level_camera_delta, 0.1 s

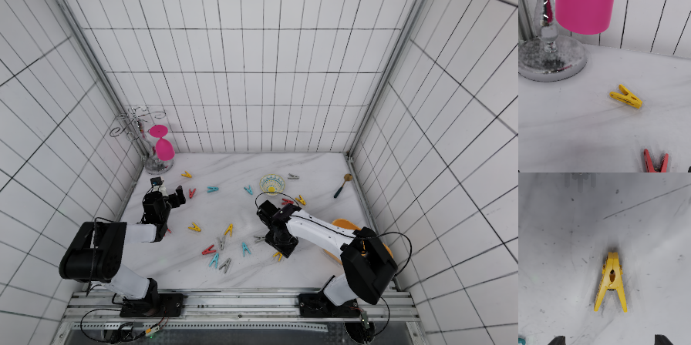R 79 816 312, 0 100 1, 77 1 -64, 53. L -385 769 546, -14 31 94, 98 -8 17, 92. Camera 887, 0 77 64, 100 0 0

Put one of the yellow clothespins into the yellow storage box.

R502506496499502500499 L500500500
